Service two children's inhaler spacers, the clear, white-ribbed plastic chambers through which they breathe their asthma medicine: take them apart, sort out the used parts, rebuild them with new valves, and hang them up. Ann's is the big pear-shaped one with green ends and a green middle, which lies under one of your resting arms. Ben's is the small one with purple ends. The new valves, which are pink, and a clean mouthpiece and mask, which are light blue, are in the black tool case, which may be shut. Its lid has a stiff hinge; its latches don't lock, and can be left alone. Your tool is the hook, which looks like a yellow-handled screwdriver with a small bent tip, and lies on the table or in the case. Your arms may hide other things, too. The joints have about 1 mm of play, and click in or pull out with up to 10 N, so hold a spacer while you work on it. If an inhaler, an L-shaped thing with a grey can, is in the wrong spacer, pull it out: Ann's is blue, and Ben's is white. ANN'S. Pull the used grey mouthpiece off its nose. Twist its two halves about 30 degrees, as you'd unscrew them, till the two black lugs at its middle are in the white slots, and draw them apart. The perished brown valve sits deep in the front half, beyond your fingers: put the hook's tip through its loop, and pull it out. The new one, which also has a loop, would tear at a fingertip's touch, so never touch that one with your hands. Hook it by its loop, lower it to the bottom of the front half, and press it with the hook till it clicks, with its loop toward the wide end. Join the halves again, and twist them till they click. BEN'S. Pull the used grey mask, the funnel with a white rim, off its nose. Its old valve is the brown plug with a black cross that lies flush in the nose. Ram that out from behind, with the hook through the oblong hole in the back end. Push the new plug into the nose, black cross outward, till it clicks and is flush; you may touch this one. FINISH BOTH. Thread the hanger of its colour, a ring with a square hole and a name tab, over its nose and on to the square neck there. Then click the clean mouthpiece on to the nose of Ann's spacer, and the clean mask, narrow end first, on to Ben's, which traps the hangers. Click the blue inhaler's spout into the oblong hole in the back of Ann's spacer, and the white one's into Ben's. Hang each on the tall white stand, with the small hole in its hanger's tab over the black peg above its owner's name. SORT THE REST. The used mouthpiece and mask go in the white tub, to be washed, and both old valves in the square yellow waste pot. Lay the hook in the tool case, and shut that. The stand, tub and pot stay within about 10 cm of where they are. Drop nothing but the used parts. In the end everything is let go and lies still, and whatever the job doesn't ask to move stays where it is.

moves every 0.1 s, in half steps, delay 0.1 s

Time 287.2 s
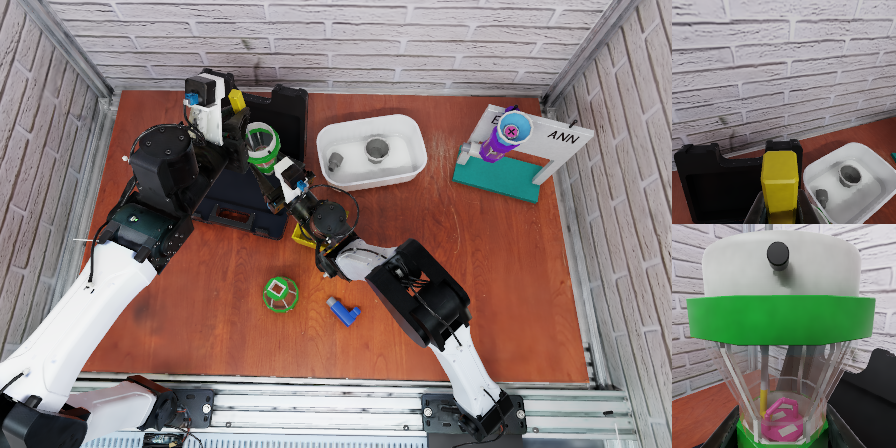C570 R464679353435475571574500567044 L464641350532524592595493469015

R501522504495500495490 L498462512511496496490
R501522504495500495490 L496460511513496496490
R501520504495500495490 L498460512513496496490
R502520502494500497490 L499460508513498496490
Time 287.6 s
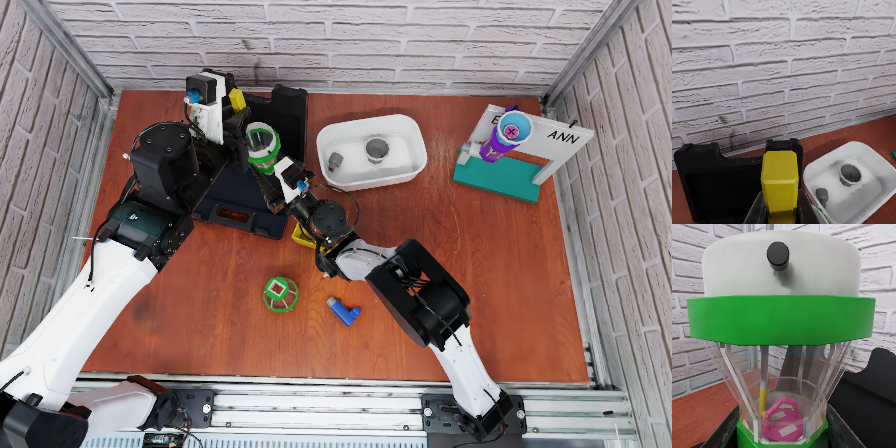C570 R464679353435475572574500567044 L464641350532525591595493469015

R498518500494500497490 L497462508513498496490
R494516497 L497466504511498496490
R493516495 L500474502511498496490
R495514495 L502478502509500497490
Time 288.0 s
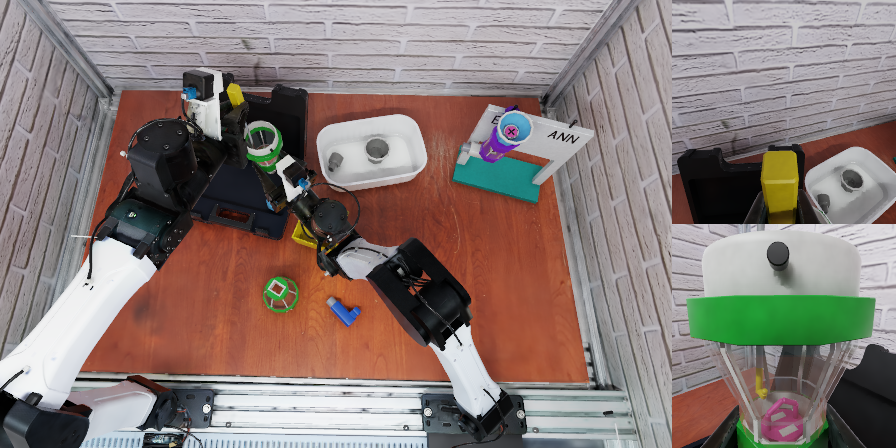C570 R465680354435477573575500566044 L464639351531522592595493470015

R497510495 L502484500507500497490
R498510498 L502492498
R498508498 L502496498
R498508498
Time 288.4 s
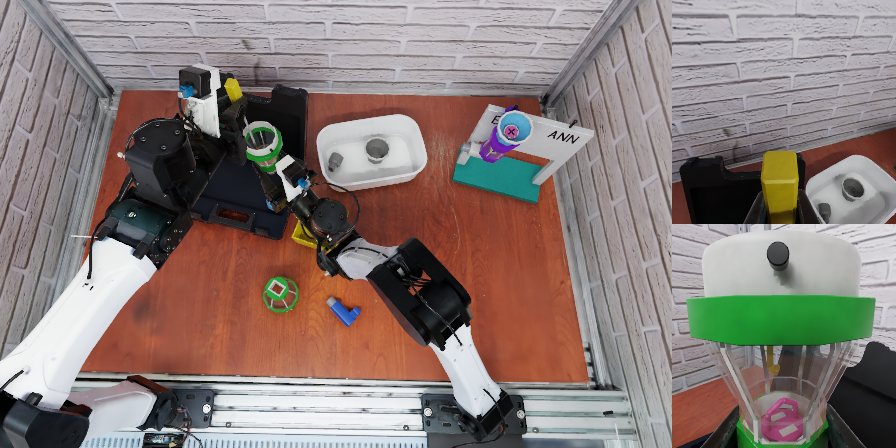C570 R465680354435477573575500567044 L464636352531519593595493470015

R500508498
R500508498 L501502496
R500504500 L503504496
L500504498
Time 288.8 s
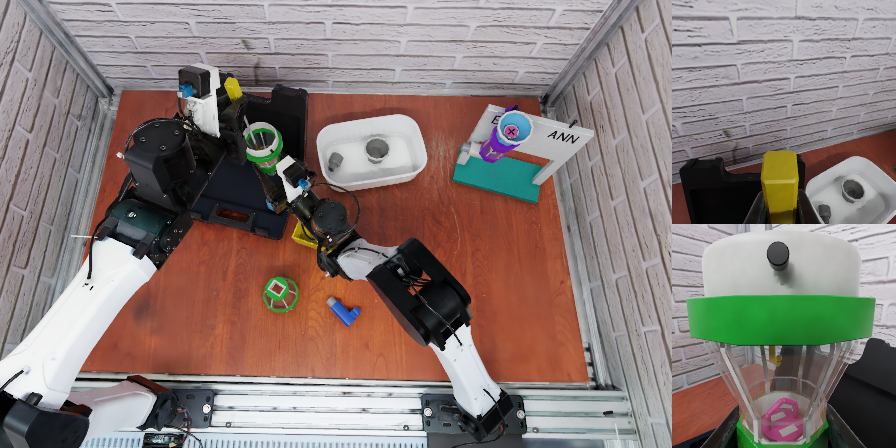C570 R465681354435478573575500567044 L464636352531518593595493470015

L500502498
L500504498
L500504498
L500504498
L505474495493500503490
L508444491487500504490
L508438491489500504490
L499442494486496501490
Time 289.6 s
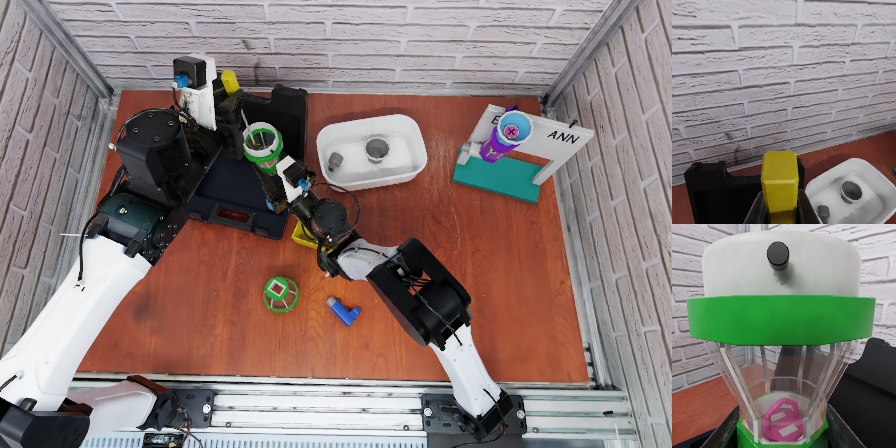C570 R465681354435478573575501567044 L464624351531516594595493470015

L492472501478494500490
L491498504475492502490
L470516507471484491490
L450534505462476483490
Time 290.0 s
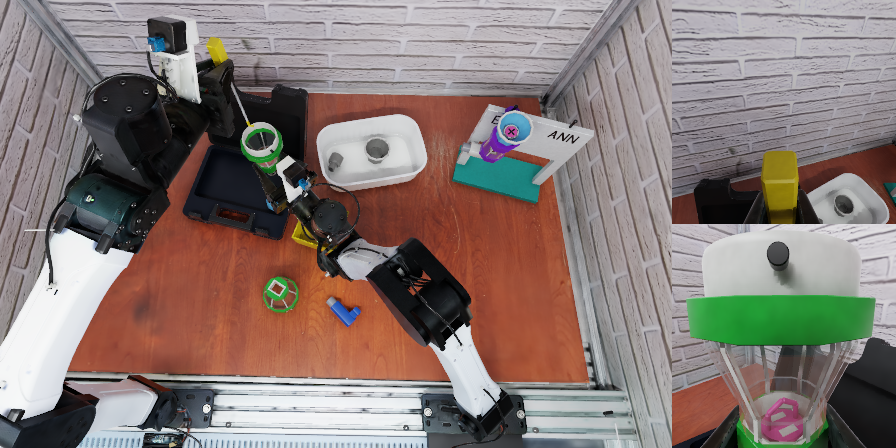C570 R465681354435478573575501567044 L463615350529518594596491472015

R526512492502500488490 L443542510461472479490
R552526483504502476490 L439544511461470479490
R570532474506502469490 L446550507463472481490
R584512474512504468490 L452554506465474481490
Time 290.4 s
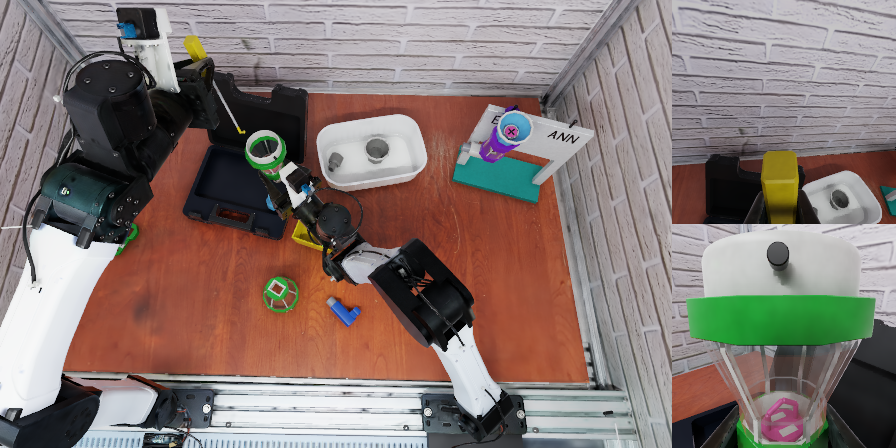C570 R471690352433488574574495567044 L454616351519529594596477487015

R582490472516502470490 L454558506465474481490
R577488465515500472490 L454558506467474482490
R574492461515500472490 L458558507469474482490
R573500456513498472490 L462562505469472482490
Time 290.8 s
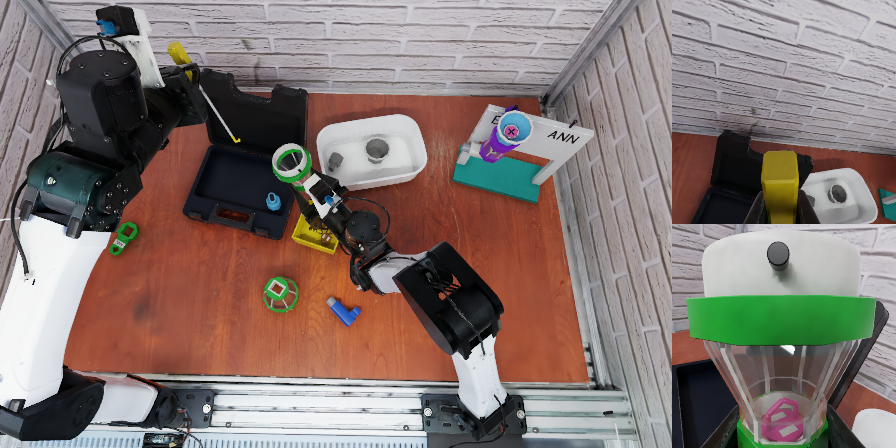C570 R485692348434496575574483565044 L448620352512540591595468502015

R573504454512498470490 L464562506469472482490
R571504454513498472490 L466566506469472482490
R570506452511498472490 L467570504469472482490
R566514449512498470490 L471574503469472482490
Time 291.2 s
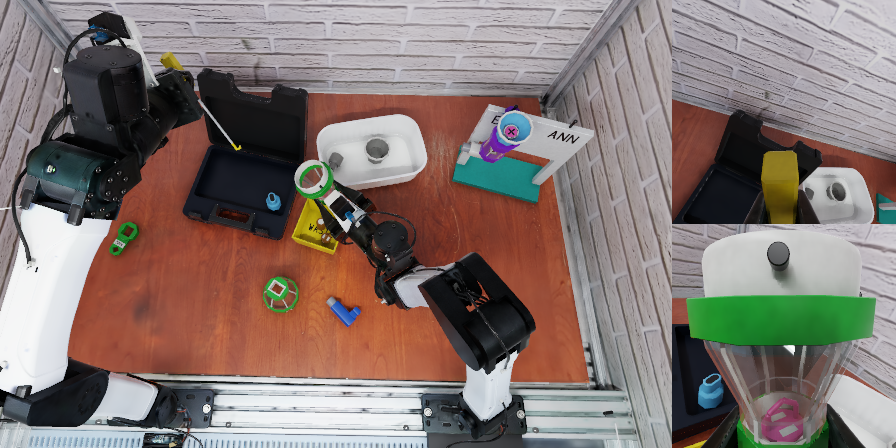C570 R498695341435504576571471564044 L444627354506549587590460516015

R566520447509498471490 L475574502471472483490
R564522447507500473490 L477576502471472483490
R564526447505500474490 L475576502470472484490
R541514463506498481490 L475590502467468482490
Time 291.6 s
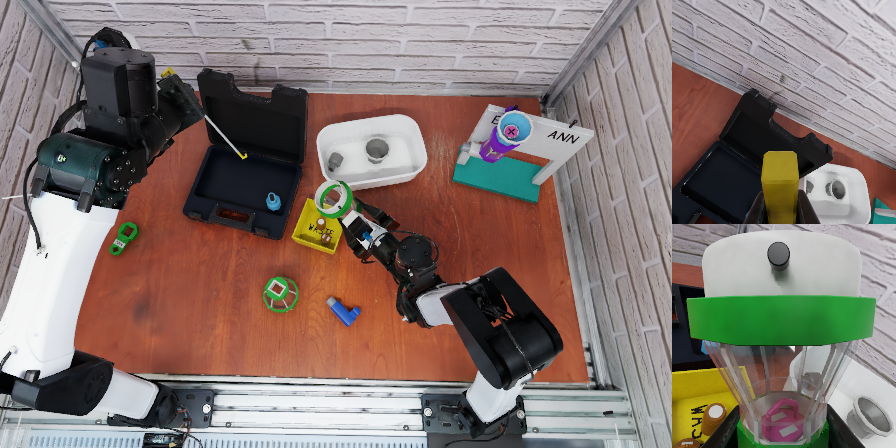C570 R509700333437513576567460562044 L442635354502559581584455531015

R520504479506496489490 L477602502461464479490
R501496492505496495490 L480610500459462478490
R499498492503496496490 L480614496457460478490
R501498494 L483614493457460478490
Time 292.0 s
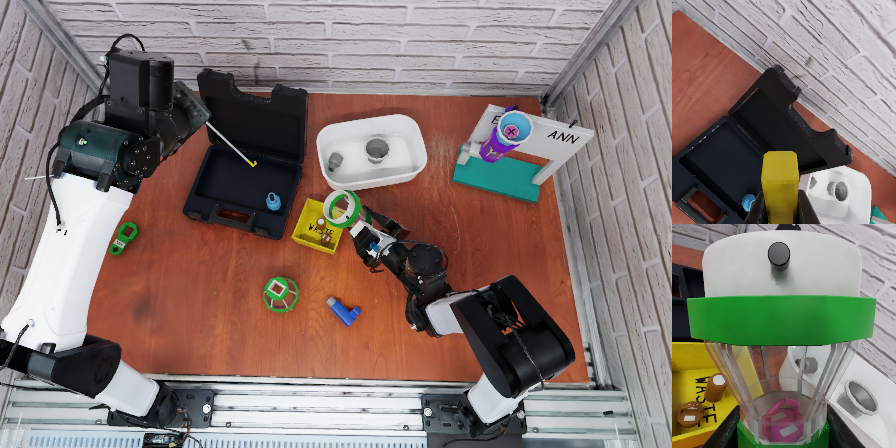C570 R512701331437514576566457562044 L441649356497571570573453550015

R501498494 L483610491458458476490
R501498494 L485608491458460476490
R503498496 L490608490458460476490
L490610486456462474490
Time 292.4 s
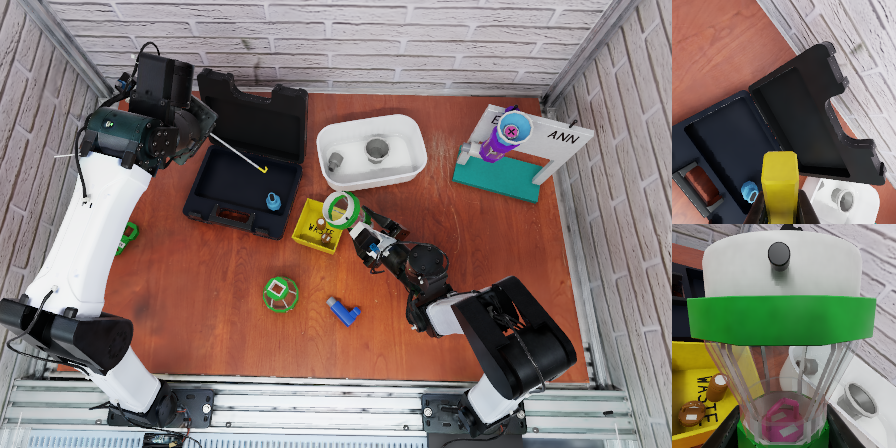C570 R511700330436514576564456563044 L439663358494582556557456570015

L493610484456462474490
L493608482454462473490
L493606482454464473490
L494608479452464473490
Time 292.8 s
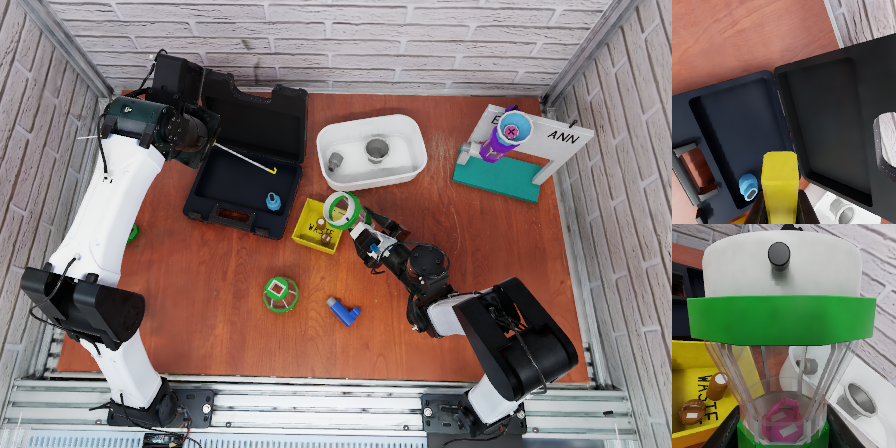C570 R512700330436514576564456563044 L438675359496590543541462583015

L492608474452464473490
L491604472452466475490
L493600472454468475490
L493590472455470478490
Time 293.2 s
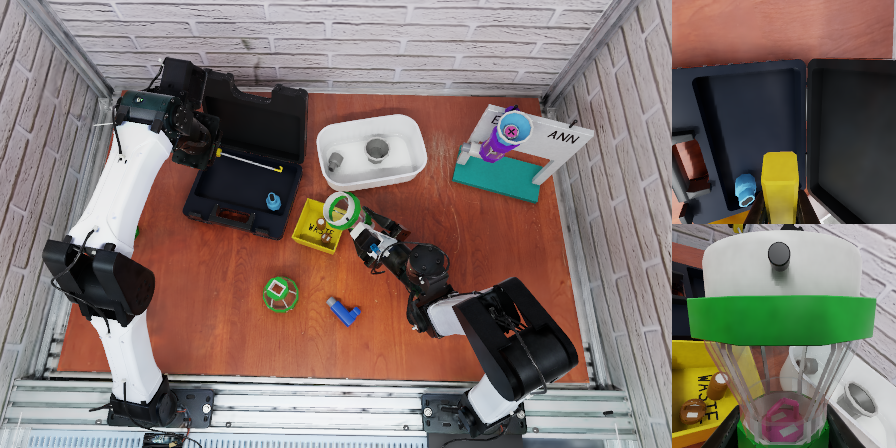C570 R512701330436514575564456563044 L437691361504596526521473594015

L493584470457470480490
L494578468457472480490
L494576464457472480490
L495578462458474482490
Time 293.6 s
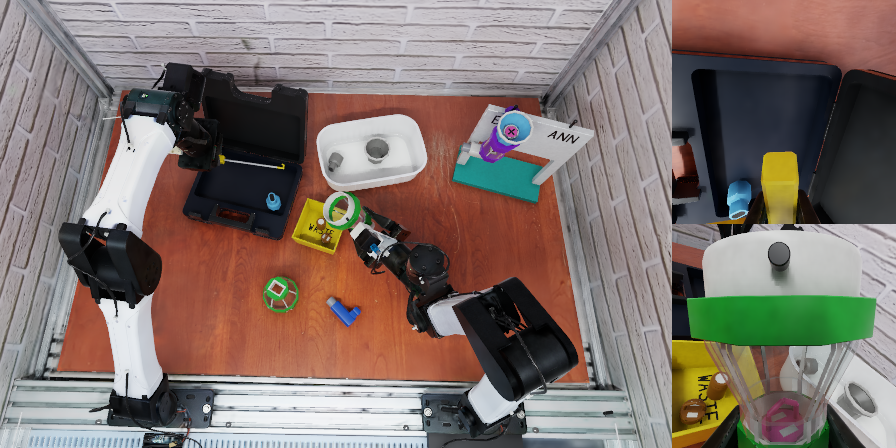C570 R512701330436514575564456563044 L436701362511598516507484598015

L495580460460478485490
L497582463468484488490
L498578467473488491490
L497568469479490494490
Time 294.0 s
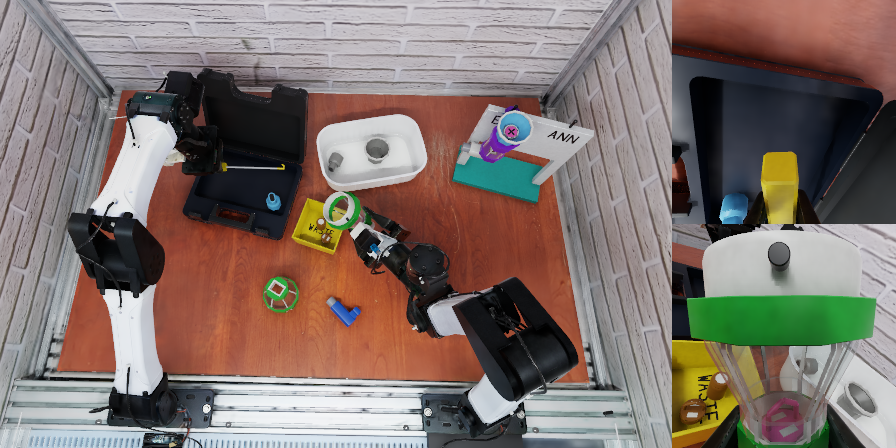C570 R512701330436514575564456563044 L435710361515598508499492600015

L497562471480492496490
L495560469480494496490
L495554469480494498490
L494552466480494498490
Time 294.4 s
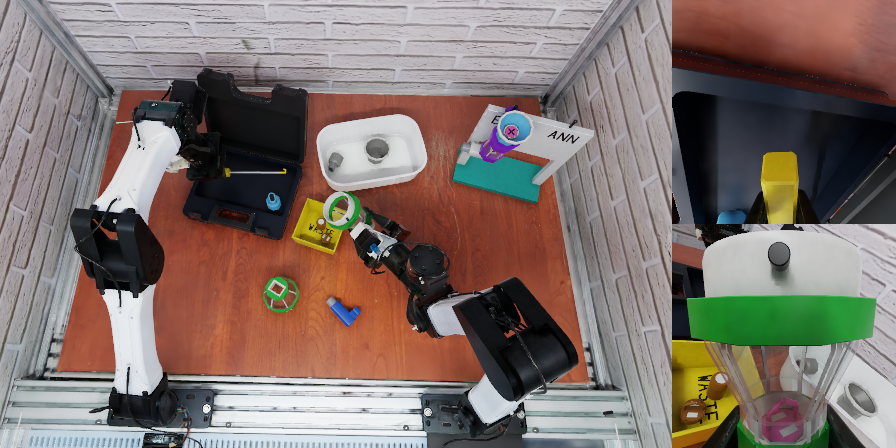C570 R512701330436514575564456563044 L435715361516598508497492600015

L494550466480496498490
L494552464478496498490
L494550464478496498490
L494550464478496498490
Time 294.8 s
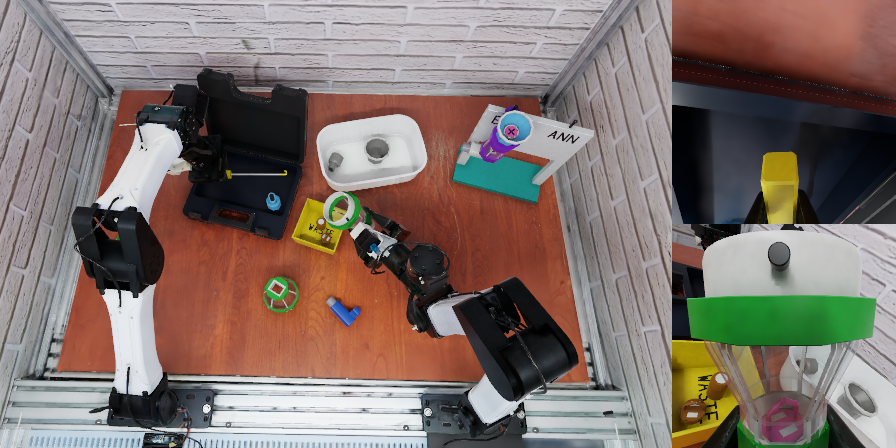C570 R512701330436514575564456563044 L435718362517598509497492600015

L493548460478496500490
L493544460478496500490
L493540460478496500490
L493536462478496500490
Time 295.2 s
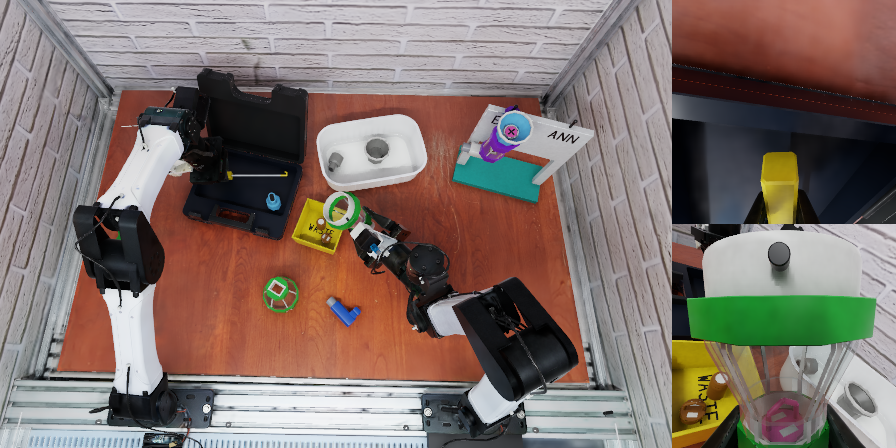C570 R512701330436514576564456563044 L435719362517598509497492600015

L493536460478496500490
L493536460478496500490
L493532460478496500490
L495520469484496499490
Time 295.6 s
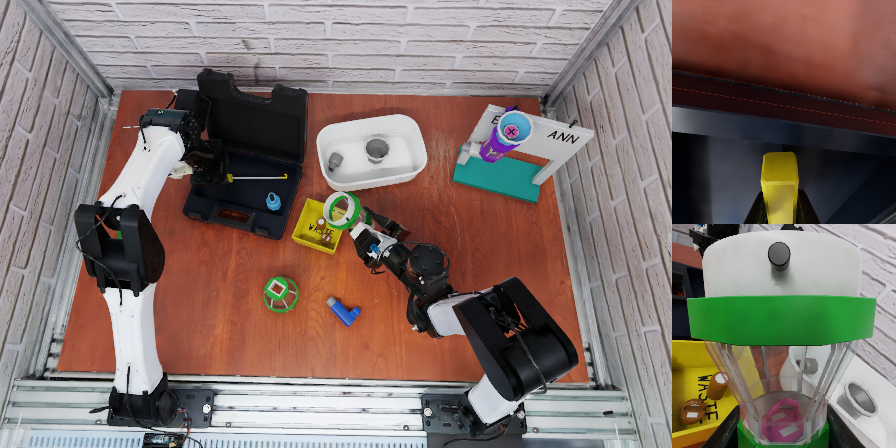C570 R512701330436514576564456563044 L435722360517598505496495600015

L498508479490498500490
L501500486
L501500486
L500500488
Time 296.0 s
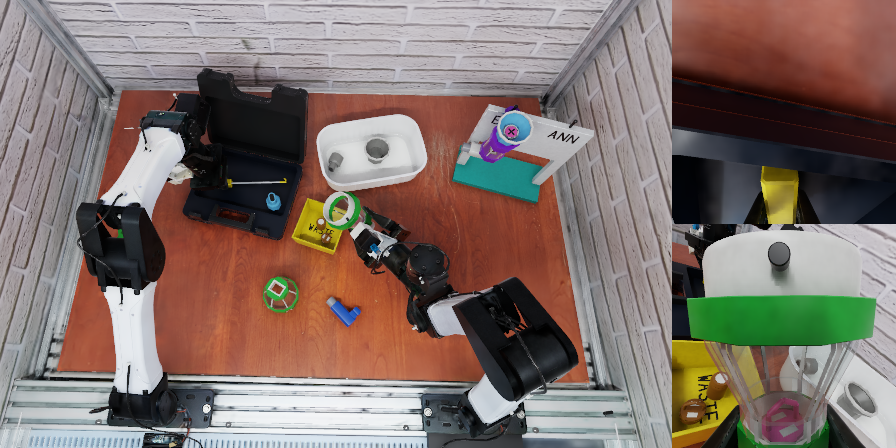C570 R512701330436514576564456563044 L434724358517599502495499600015

L500500488
L500500488
L500500490
L502500490
L501500492
L501500494
hold
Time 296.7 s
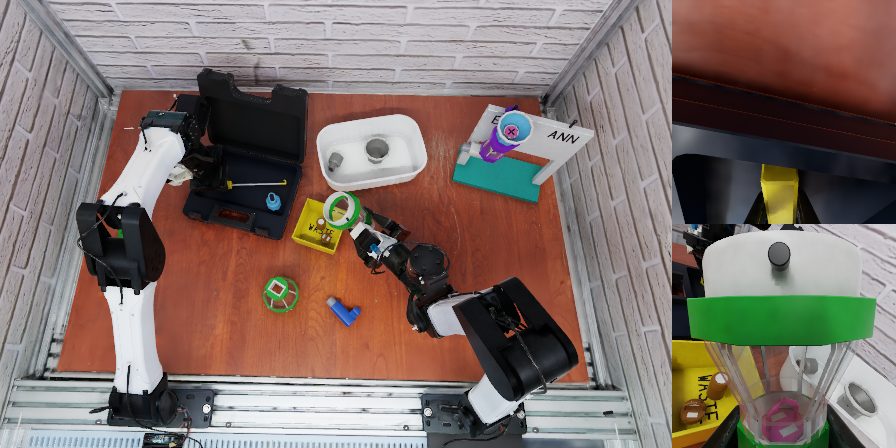C570 R512701330436514576564456563044 L434724358517599500495501600015

hold
hold
hold
L500500500500500500514
L500500500500500500511
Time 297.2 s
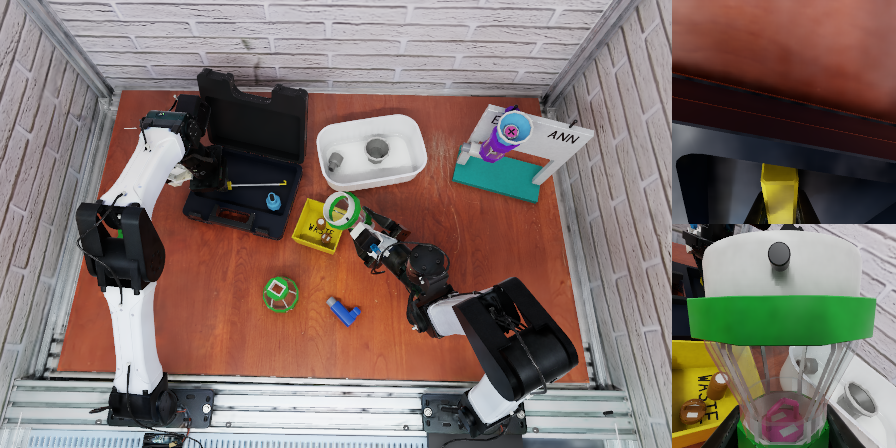C570 R512701330436514576564456563044 L434724357517599500495501600016

L500500500500500500508
L500496512
L500496512
L502496513
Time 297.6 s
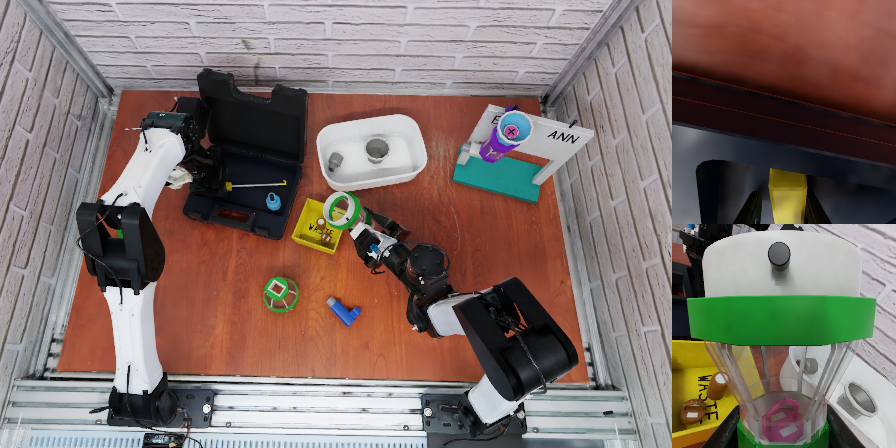C570 R512701330436514576564456563044 L434725356517599497495504600025

L502496513
L498458510
L495422507502500498500
L504396499506510501500
L514390490509520504500
L526416458506534509509
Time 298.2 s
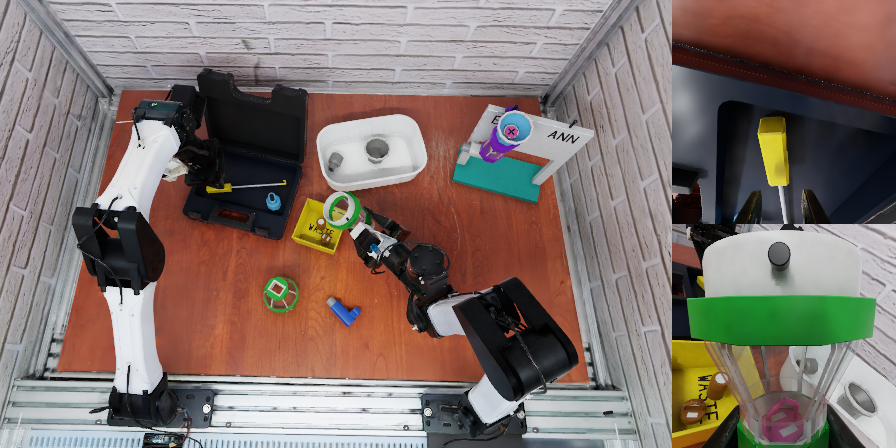C570 R512701330436514576564456563044 L434715356517599497496503600025

L536416446512546512509
L543416443518552511510
L541420444522554512506
L536434448522552512509
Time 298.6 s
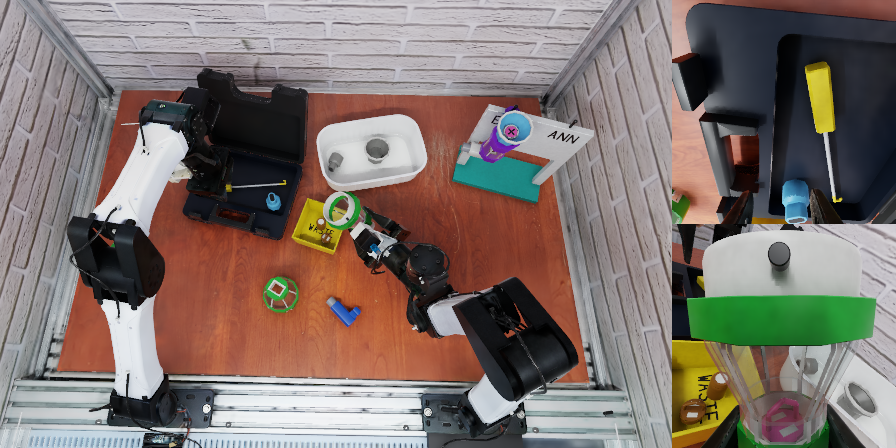C570 R512701330436514576564456563044 L441707345511599494516504599037

L533448451524552512506
L535456453524552512508
L537460454526552511506
L526464482525536507500
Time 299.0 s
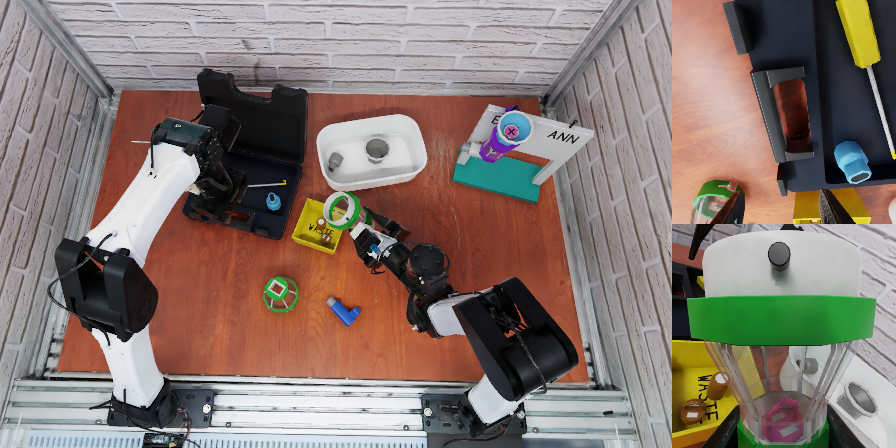C570 R512701330436514576564456563044 L449701330502600495544504590050

L526468482526536505506
L529470477527538507506
L522476482523532506500
L533470475526536505506
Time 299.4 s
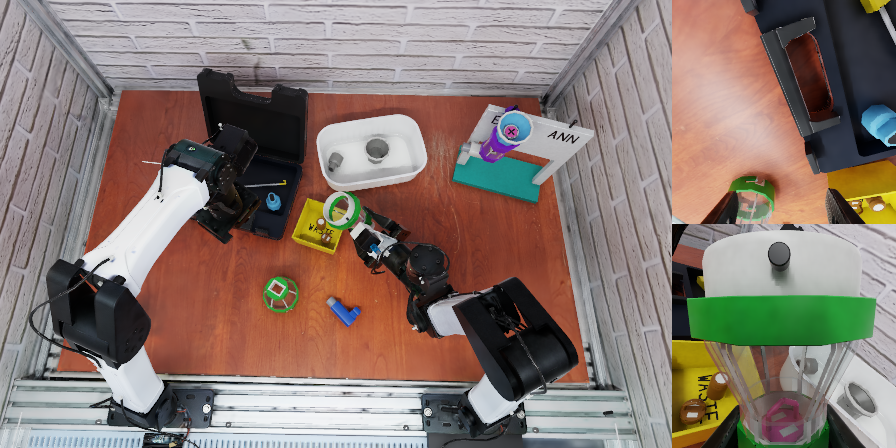C570 R512701330436514576564456563044 L453700322498600498557503582056

L535472474528538503506
L524478480524530502500
L533476475524534502500
L539478473526538503500
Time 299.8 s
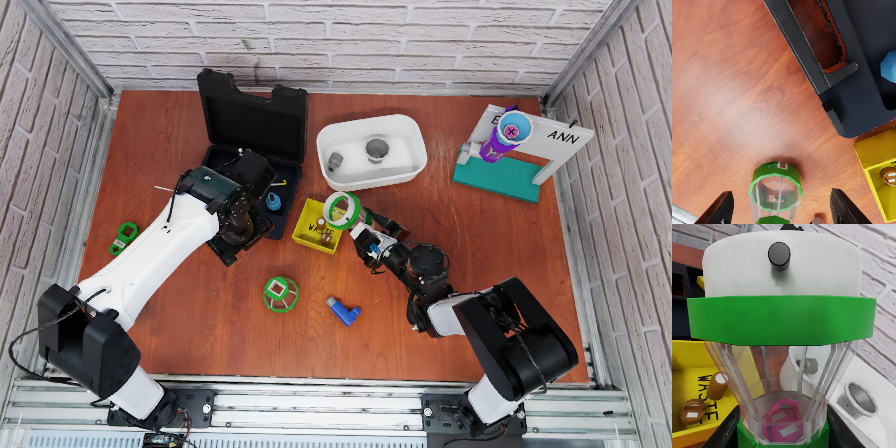C570 R512701330436514576564456563044 L458699313495600503572501570061

L530482479522532502500
L538480472524536502500
L540480471526538501500
L530482479524530502500
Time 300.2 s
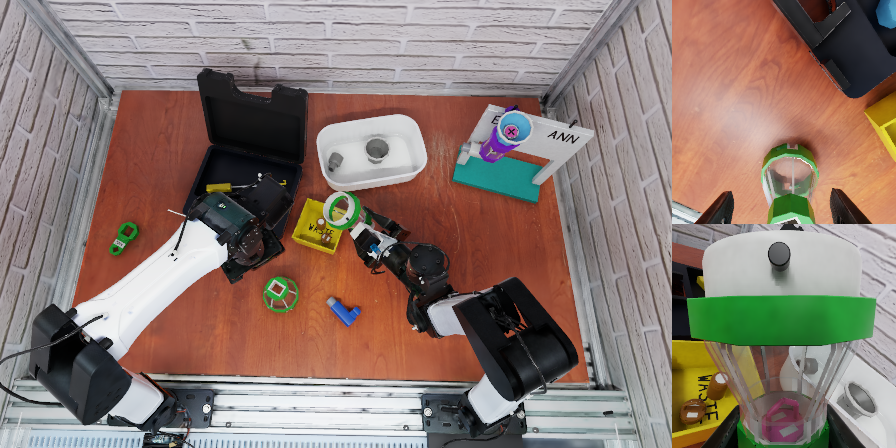C570 R512701330436514576564456563044 L463699303491599508583503555061

L536480478522530500500
L537482486523528498500
L534486482522528500500
L530484491521522498500
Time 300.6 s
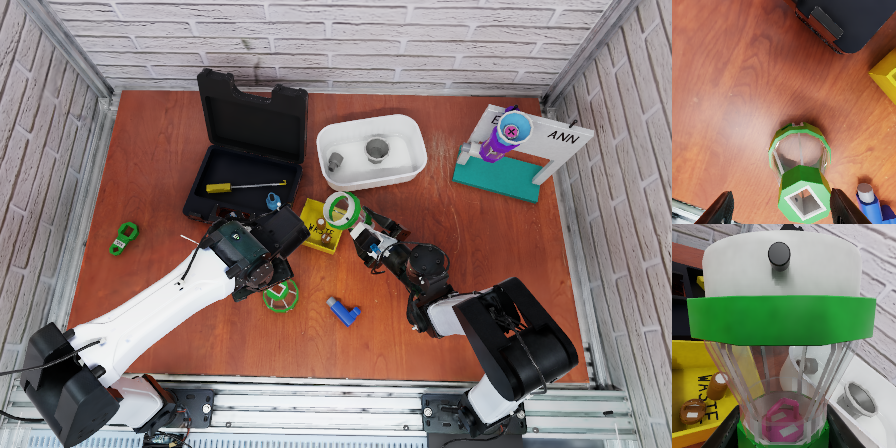C570 R512701330436514576564456563044 L467699296490599513590503543061

L526482501519518495500
L524484504519516495500
L524486502517516495500
L524486502518514493500
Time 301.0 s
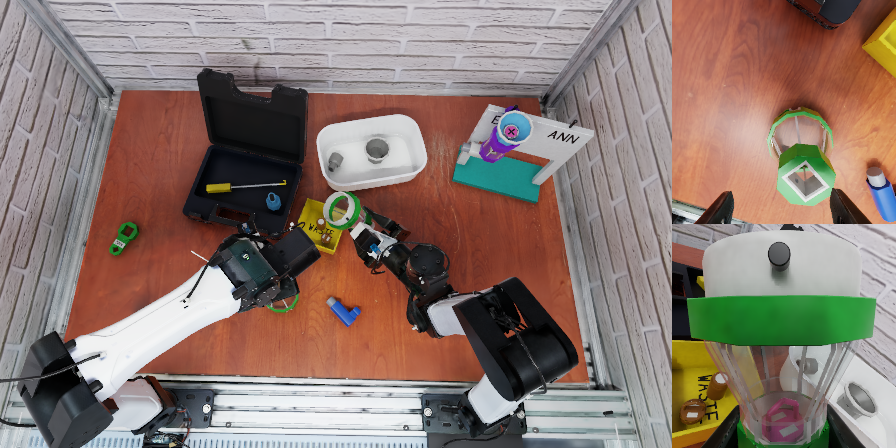C570 R512701330436514576564456563044 L470700291489598517594504535061

L523486506516512493500
L523486508516512493500
L523484508516512493500
L523486506516512493500
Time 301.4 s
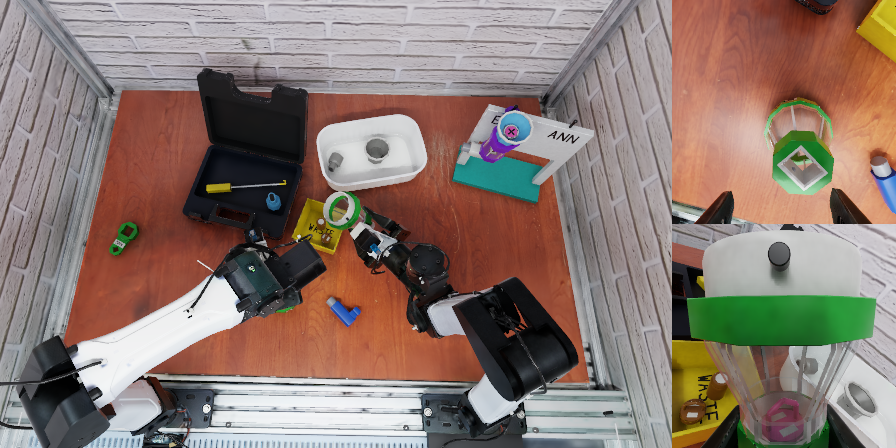C570 R512701330436514576564456563044 L472701288489598519595505529061

L520484512516508493500
L518482515514506492500
L515480519514504490500
L515480519514504490500
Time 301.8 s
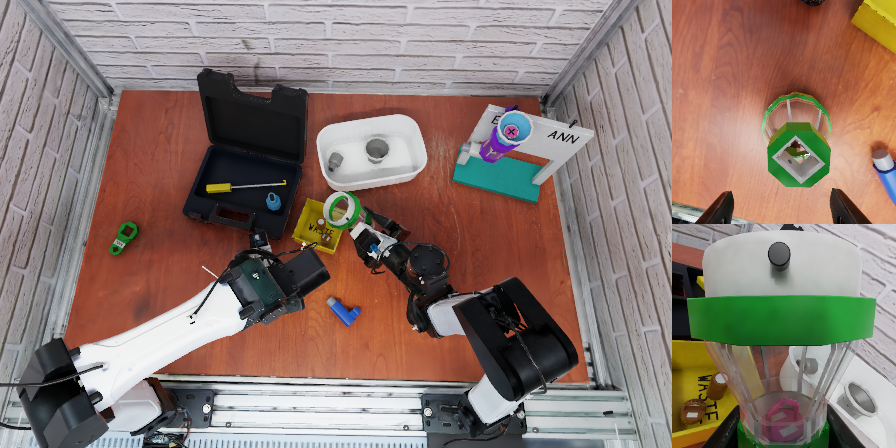C570 R512701330436514576564456563044 L472701287489597520596505527061

L515482519514504490500
L515482519512502490500
L513484517510502492500
L508490512507502495500
